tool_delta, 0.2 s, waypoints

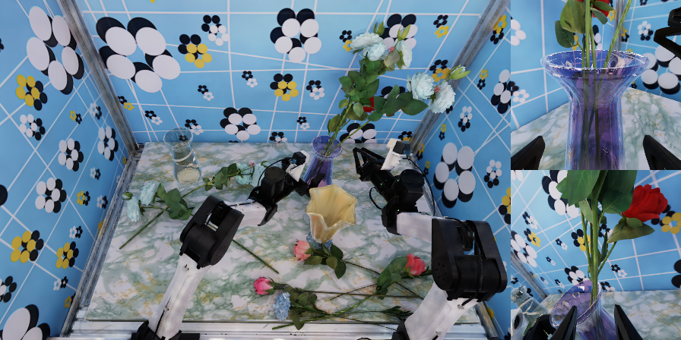R 321 643 613, -42 -12 90, 78 47 42, 35. L 187 736 627, 77 0 63, 63 -1 -77, 92. Camera 888, 0 77 64, 100 0 0

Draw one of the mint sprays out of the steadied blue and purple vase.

R500500501500500500499 L499501510500500500501
